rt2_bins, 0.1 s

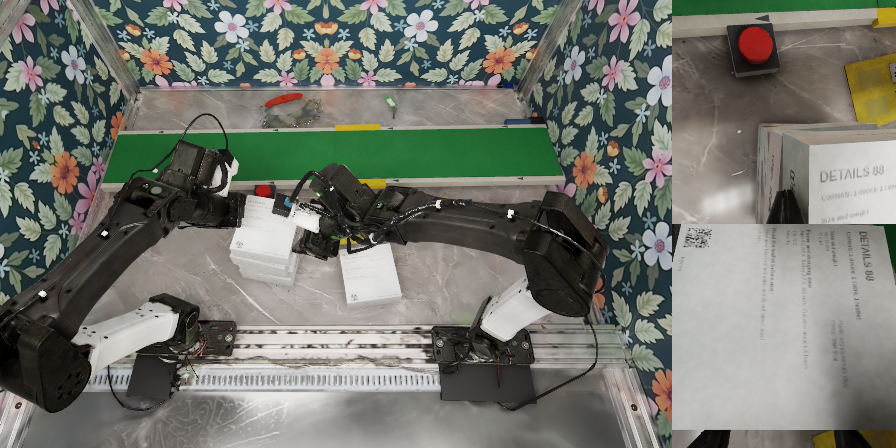R 181 69 134, 15 67 -73, 99 -15 6, 58. L 223 196 140, 40 -30 -87, -15 -95 27, 0. Camera -180 -17 838, 48 2 -88, 3 -100 -1

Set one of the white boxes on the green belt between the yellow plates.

0 128 130 130 131 127 129 95 128 125 129 125 128 126 255
